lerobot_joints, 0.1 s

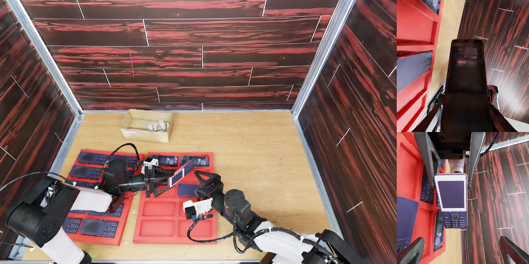R joints 43 65 13 43 -1 -77, 250 -71 157, 72 68 -17, 27 -5 96, 88. L joints -23 97 29 56 56 -93, 276 31 136, 16 -98 -12, 26 -8 96, 54. Camera -109 -79 879, 63 1 -77, 0 -100 -1
{"right_j1.pos": 43.0, "right_j2.pos": 65.3, "right_j3.pos": 12.9, "right_j4.pos": 43.0, "right_j5.pos": -0.9, "right_j6.pos": -77.0, "right_grip.pos": 99, "left_j1.pos": -23.5, "left_j2.pos": 97.0, "left_j3.pos": 28.8, "left_j4.pos": 55.7, "left_j5.pos": 56.0, "left_j6.pos": -93.0, "left_grip.pos": 60}

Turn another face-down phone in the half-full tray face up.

{"right_j1.pos": 46.5, "right_j2.pos": 77.2, "right_j3.pos": 19.1, "right_j4.pos": 51.6, "right_j5.pos": 0.1, "right_j6.pos": -81.3, "right_grip.pos": 100, "left_j1.pos": -22.5, "left_j2.pos": 95.3, "left_j3.pos": 28.4, "left_j4.pos": 62.6, "left_j5.pos": 57.4, "left_j6.pos": -97.6, "left_grip.pos": 14}
